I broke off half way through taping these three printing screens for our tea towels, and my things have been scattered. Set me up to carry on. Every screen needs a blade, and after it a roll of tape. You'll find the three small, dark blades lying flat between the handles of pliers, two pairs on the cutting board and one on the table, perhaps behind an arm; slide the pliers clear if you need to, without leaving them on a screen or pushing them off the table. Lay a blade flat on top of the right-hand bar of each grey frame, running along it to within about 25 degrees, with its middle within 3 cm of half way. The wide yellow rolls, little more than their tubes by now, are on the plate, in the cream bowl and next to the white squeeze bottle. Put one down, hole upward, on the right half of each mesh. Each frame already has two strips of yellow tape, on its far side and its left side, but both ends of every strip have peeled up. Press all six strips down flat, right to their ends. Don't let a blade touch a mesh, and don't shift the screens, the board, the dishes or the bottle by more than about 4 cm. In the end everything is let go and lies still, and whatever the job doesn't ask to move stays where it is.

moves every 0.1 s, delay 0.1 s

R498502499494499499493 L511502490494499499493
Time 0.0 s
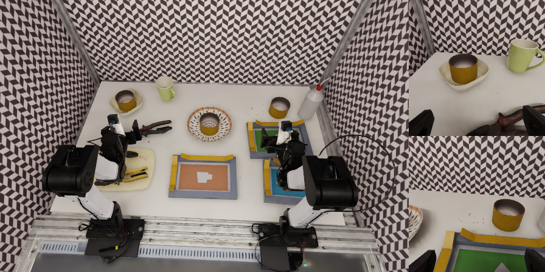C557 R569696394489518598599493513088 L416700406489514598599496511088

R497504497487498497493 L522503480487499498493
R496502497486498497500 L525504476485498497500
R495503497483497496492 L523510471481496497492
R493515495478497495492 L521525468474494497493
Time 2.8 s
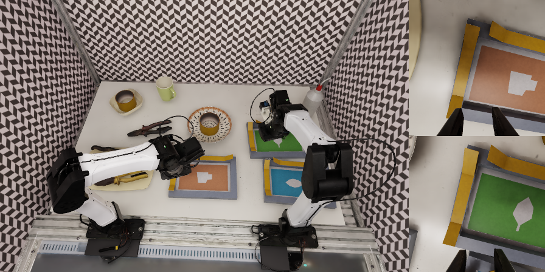C557 R560703390491596527595500533026 L474708350495595532597497526027

R499503489490498497500 L500501483491498504500
R499503490490498497500 L499501484492498504500
R499503490491498497500 L498500485492499504500
R499502491491498497500 L498500486492499504500
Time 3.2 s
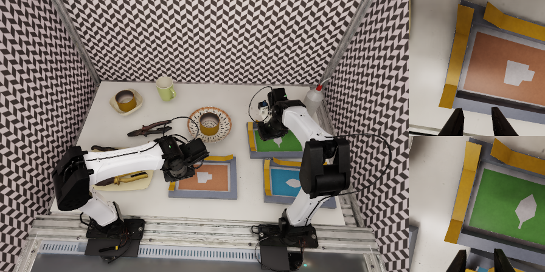C557 R560703389492597521594501533026 L477708346496597526596497527027

R499502490491498497500 L498500486492499504500
R499502491493498498500 L496500488494499504500
R499502491494498498500 L494499489495499505500
R500502491495498498500 L492499492496499505500
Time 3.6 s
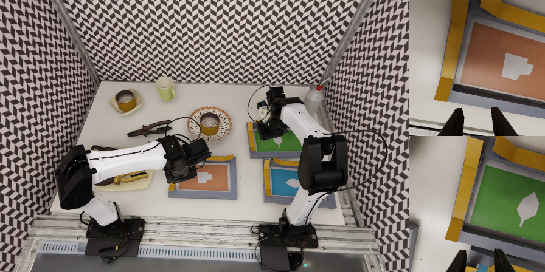C557 R559704389493598517594501533026 L478708344497598522596497528027

R500502492495498498500 L492499493496500505500
R500501494496498499500 L491499493497500505500
R500500497 L491499494497500505500
L492499494497500505500
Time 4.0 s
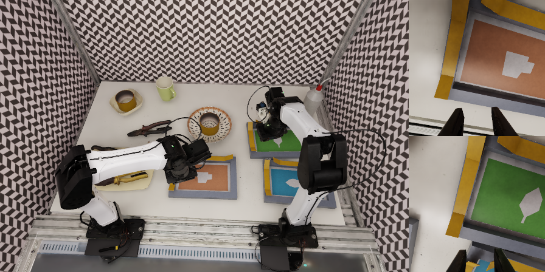C557 R559704387493599513594502535026 L478708343495598520596499528027

L494500496498500504500
L496500497
L497500498
hold
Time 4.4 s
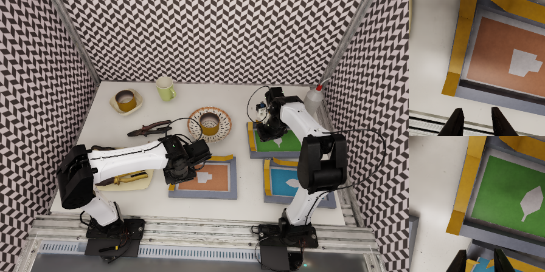C557 R559704387494599512594502535026 L476708342492598519596502528027

hold
hold
hold
R493512499501501500500 L493513499502500500500
R486524497501502500500 L486526496504501500500
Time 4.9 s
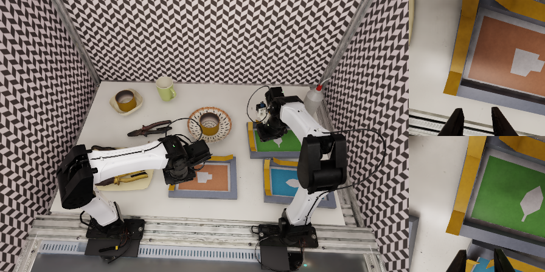C557 R559704387494599512593502536026 L476708342492598518596503528027

R482533495 L481534495505501501500
R487535496500504500500 L487531499506501499500
R494533501501505500500 L498525506508500496500
R499529503503505500500 L503523508507500496500
